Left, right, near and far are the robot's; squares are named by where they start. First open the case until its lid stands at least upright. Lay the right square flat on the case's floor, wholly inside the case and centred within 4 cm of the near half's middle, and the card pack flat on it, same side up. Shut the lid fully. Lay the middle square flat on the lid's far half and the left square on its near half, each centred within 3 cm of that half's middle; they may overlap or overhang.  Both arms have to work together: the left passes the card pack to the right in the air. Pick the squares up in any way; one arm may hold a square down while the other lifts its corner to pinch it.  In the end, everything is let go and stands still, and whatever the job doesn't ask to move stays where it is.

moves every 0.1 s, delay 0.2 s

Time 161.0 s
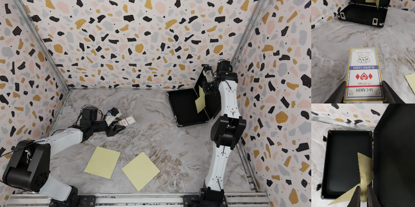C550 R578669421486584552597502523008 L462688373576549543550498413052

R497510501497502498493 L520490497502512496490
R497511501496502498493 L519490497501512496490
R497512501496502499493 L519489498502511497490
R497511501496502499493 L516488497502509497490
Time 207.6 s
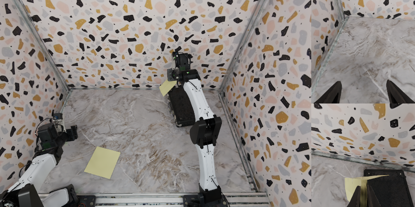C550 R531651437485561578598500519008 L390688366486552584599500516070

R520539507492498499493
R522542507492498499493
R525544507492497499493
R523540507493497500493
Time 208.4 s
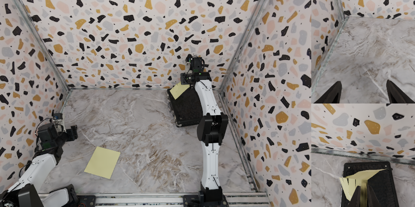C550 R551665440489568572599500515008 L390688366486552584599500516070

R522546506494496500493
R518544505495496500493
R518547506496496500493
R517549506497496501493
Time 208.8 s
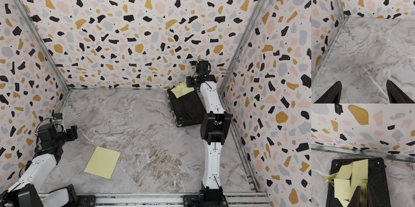C550 R561673442489571570599500515008 L390688366486552584599500516070

R512543506498496501493
R509541505499497501493
R506539505499497501493
R503538504500496501493
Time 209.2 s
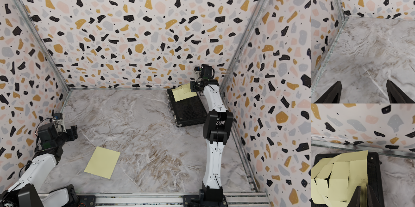C550 R568684443489573568599500516008 L390687366486552584599500516070

R503537504500497501493
R503538503500497501493
R502537503
R499531502
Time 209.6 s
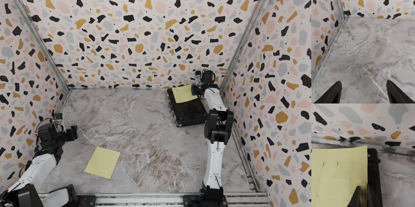C550 R571692443489573568599500516008 L390687366486552584599500516070

R497525501
R496519500499497501517
R495516500499498501517
R496517499498498501514
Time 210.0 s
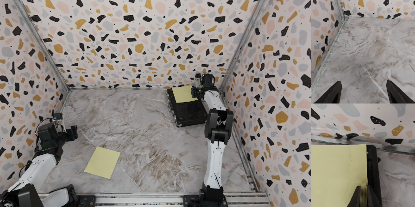C550 R572697444489572568599500517009 L390687366486552584599500516070

R496518498497498502500
R495519497497498502500
R496517497497498501500
R497511497497499501500
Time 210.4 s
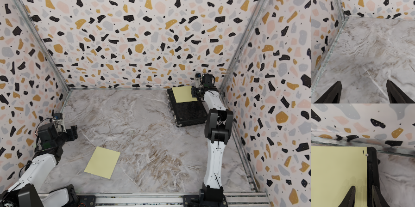C550 R572697445488571569598500517024 L390687366486552584599500516070

R498500499
R499488499
R498479499501500500500
R494465493502500500520
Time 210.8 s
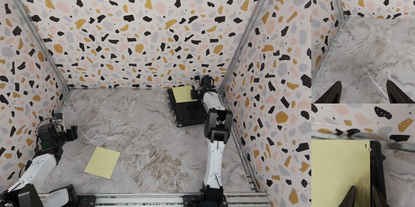C550 R572702444487573567598501518024 L390687366486552584599500516070

R489452487504500500520
R485449482505500501511
R484446479506500500500
R482450483507500500500
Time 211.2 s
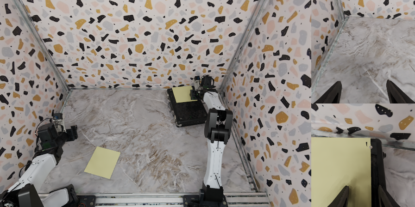C550 R571701442487575565598502518044 L390687366486552584599500516070

R482458488507501500500
R485465491506501500500
R490469493506502500500
R494468494506503500500
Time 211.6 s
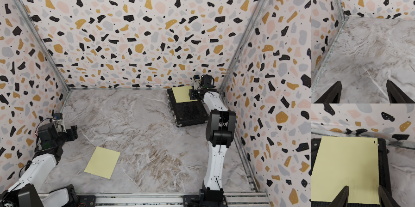C550 R567694436485573566598502520044 L390687366486552584599500516070

R494465495506503500500
R493463495507502500500
R492463495507502500500
R492465494507502499500
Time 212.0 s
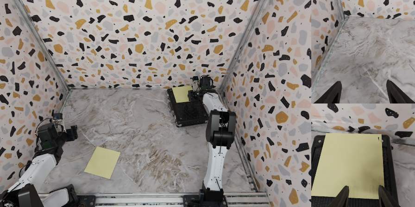C550 R565694434485574566598502520044 L390687366486552584599500516070

R494467497506502499500
R495468498506502499500
R497469500506502500500
R498469500506503500500
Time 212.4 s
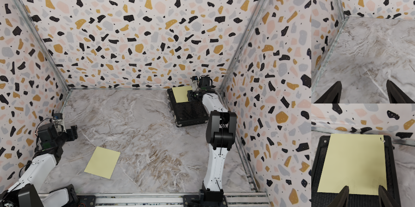C550 R564692432485573567598502520044 L390687366486552584599500516070

R498470500506503500500
R498470499506502499500
R498472500505502499500
R498481500504501500500
R499493501
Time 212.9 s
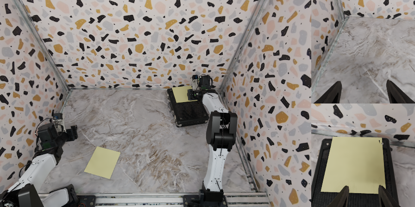C550 R563688432485571569598502519044 L390687366486552584599500516070

R501502501
R501505500
R501505500
R501505500
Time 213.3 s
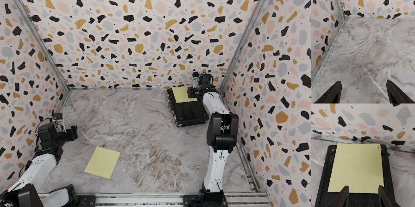C550 R563684432486569571598501519044 L390687366486552584599500516070

R501505500
R501505500
R501505500
R500504500
R501504500
R501504500
R494505495499498499500
R487505491499497499500
R475506482499494499500
R464499476500491499500
R461487477503490499500
R461476479506490500500
R462475479508489500500
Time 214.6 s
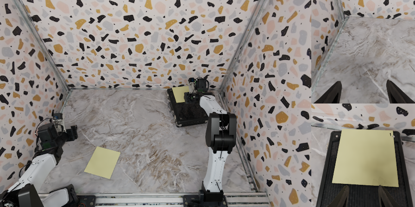C550 R556692426483574565597502523044 L390687366486552584599500516070

R461480476506489500500
R469484482505491500500
R468485483505490500500
R466486480505490501500
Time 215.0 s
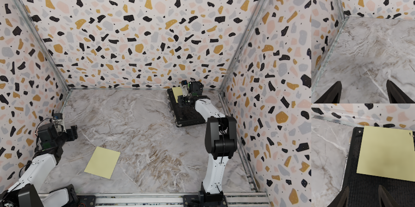C550 R545690419478573565595502531044 L390687366486552584599500516070

R462487475504489501500
R467485480504490501500
R467483481505490501500
R467485479505490501500
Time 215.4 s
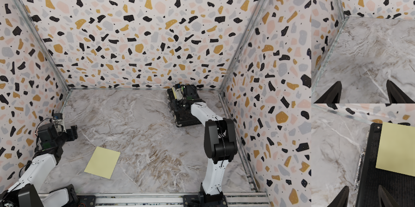C550 R536691412473573562592501538044 L390687366486552584599500516070

R462488474504489501500
R468487480504490501500
R468487480504490501500
R468487479504490501500
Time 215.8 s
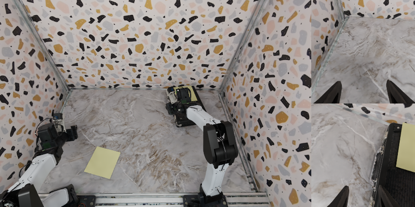C550 R526690406467573560589501546044 L390687366486552584599500516070

R463489474503489501500
R468488479504491501500
R469488479504491501500
R470489478503491501500
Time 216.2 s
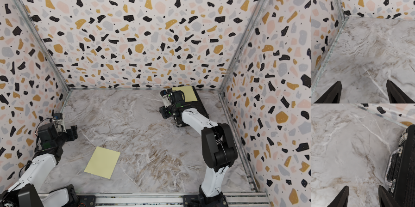C550 R516690399462573557584501554044 L390687366486552584599500516070

R465489474503490501500
R471488479503492501500
R471489478503492501500
R472490478503493501500
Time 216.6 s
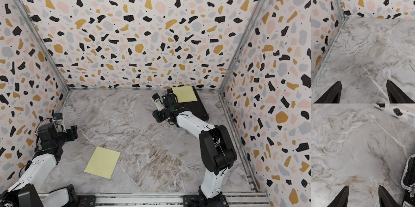C550 R506691392457573553578501562044 L390687366486552584599500516070

R466491474503492501500
R472490479503493501500
R472489479503493502500
R472489479502493502500
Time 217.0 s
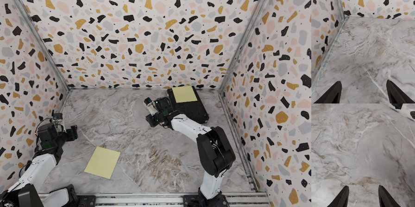C550 R496691385453573549572500569044 L390687366486552584599500516070

R467490475502492502500
R473490479502494502500
R472490479502494502500
R471491480502494502500
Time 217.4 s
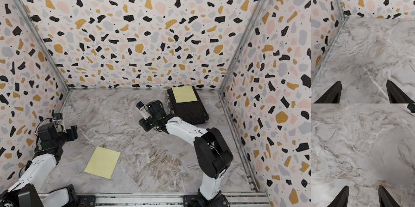C550 R486691379449573545566500575044 L390687366486552584599500516070

R465491477502492502500
R470491481502493502500
R469491483502493502500
R468493483501494502500
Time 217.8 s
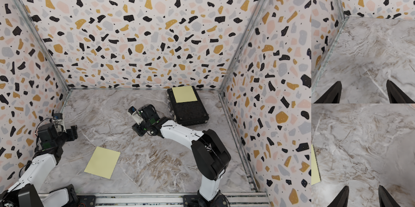C550 R477691371445573541560500580044 L390687366486552584599500516070

R462496480500493501500
R469498482500494501500
R470500481500493500500
R471502481499493500500
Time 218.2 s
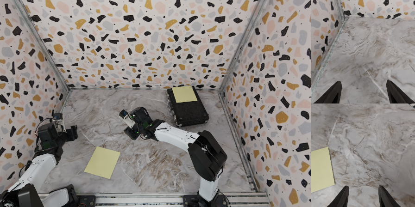C550 R467689365441572537553500585044 L390687366486552584599500516070

R464501478500492500500
R471501480499493500500
R473509479499492499500
R474515481499491499500
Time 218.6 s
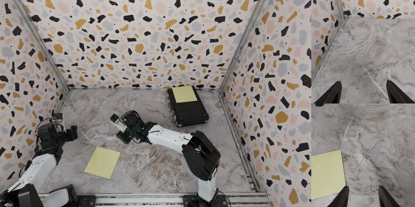C550 R457690358438572532546500589044 L390687366486552584599500516070

R469521479499489499500
R475515483500491500500
R479515487500490501500
R483513492501491502500
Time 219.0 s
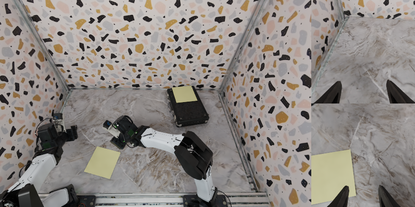C550 R451696353438574526540501592044 L390687366486552584599500516070

R485515495501491503500
R486517495501491502500
R488514493501491502500
R490511493501492502500
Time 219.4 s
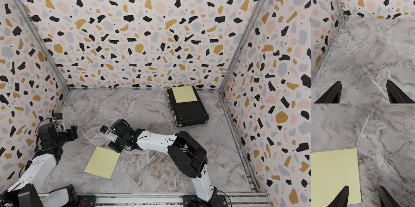C550 R447702351437574522534501594044 L390687366486552584599500516070

R492510494501493502500
R494511494500494502500
R496514493500494501500
R498516493499494500500
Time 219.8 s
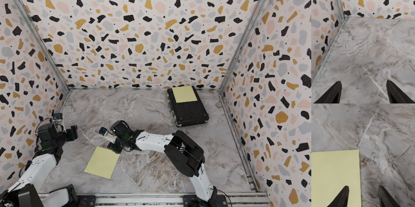C550 R445704350435573520530500595044 L390687366486552584599500516070

R498517494499494500500
R498514495499495500500
R499511495499495500500
R499509494499496500500
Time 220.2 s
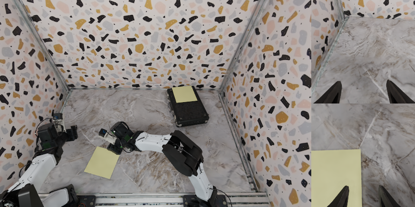C550 R444707350434573518527501596044 L390687366486552584599500516070

R500507495499496500500
R500508495499497499500
R500508495499497499500
R500507495
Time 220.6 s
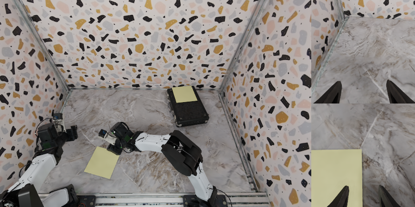C550 R444707349433572517526501597044 L390687366486552584599500516070

R501505497
R500502498
hold
hold
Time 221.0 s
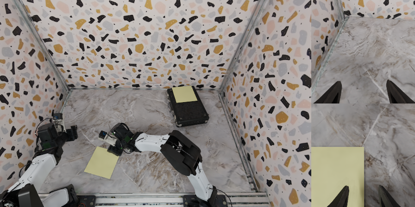C550 R444709348434573515524501597044 L390687366486552584599500516070

hold
R500505501
R499510501
R499518500
R499524499
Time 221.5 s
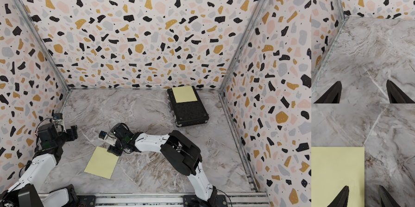C550 R444710349433573515523501597044 L390687366486552584599500516070

R499523500
R498518501
R497511501
R497507502
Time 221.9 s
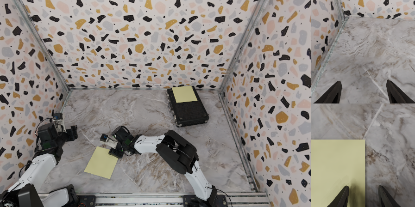C550 R444718348435574514523502597044 L390687366486552584599500516070

R499509501
R501511500
R503511499499501498472
R504510498499501498472
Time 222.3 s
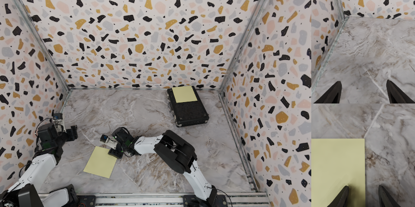C550 R443718349432572515523501597044 L390687366486552584599500516070

R505510498499501497479
R506509498499501496493
R506509498499501496492
R506508498498501496500
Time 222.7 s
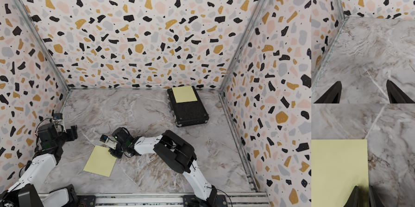C550 R442718349431570516523501597013 L390687366486552584599500516070

R506504498498501496492
R506501498498501496493
R506492498498503496493
R506484497499504496493
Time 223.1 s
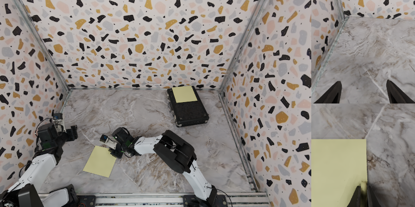C550 R442718349431570515522501597008 L390687366486552584599500516070

R505463496499507496493
R505443495499510497493
R501421495500513499493
R498429500501512501493
R500425501501513501493
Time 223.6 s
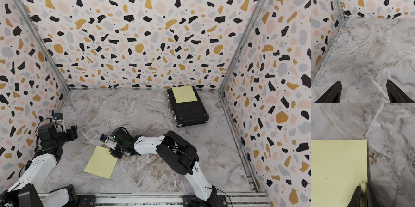C550 R444714347435574516526502597008 L390687366486552584599500516070

R506429500500515499493
R509424498499517498493
R517414502500518499493
R518432503501514500493
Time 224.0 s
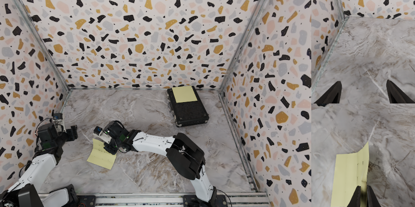C550 R441695347436573522535502594008 L390687366486552584599500516070

R528435508500516499493
R542445514499517498493
R554443523500518498493
R556447524501517500493
